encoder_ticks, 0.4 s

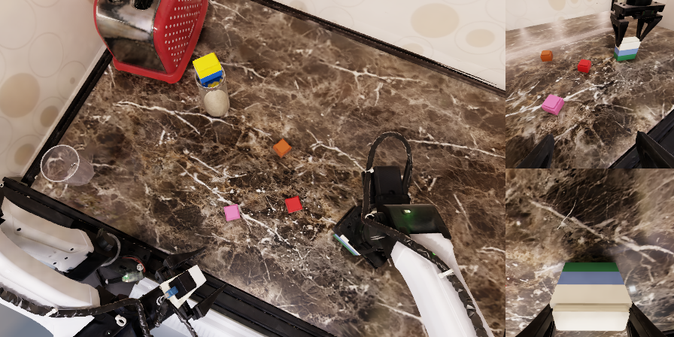R joints 27 94 63 -60 0 46, 246 -184 59, -2 -1 -100, -35 -94 1, 63. L joints -117 73 25 -26 -66 -71, 64 65 100, 79 -48 -38, -52 -85 -1, 77. Camera 130 -3 771, 23 11 -97, 41 -91 -1
2353,3122,2761,1366,2050,2574,63,717,2874,2338,1758,1294,1243,77

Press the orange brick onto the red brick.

2355,3125,2765,1384,2053,2576,78,717,2874,2338,1758,1294,1243,77
